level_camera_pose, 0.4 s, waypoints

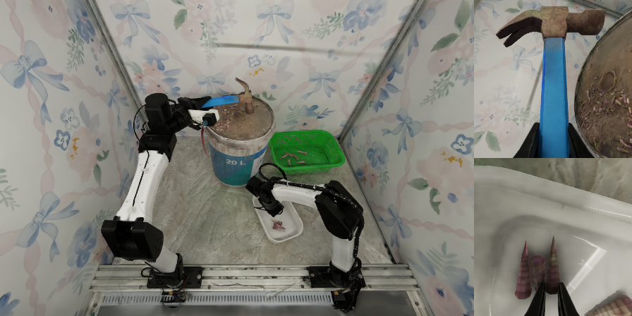R 169 859 398, 23 95 20, 59 3 -81, 12. L -95 405 567, 69 1 73, 19 96 -20, 25. Camera 884, 0 78 63, 100 -1 0
R542715350523595520559503419012 L476601392569501573519596480025

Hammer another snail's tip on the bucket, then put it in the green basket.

R544706348525595517559499419000 L476601392569501573519596480000
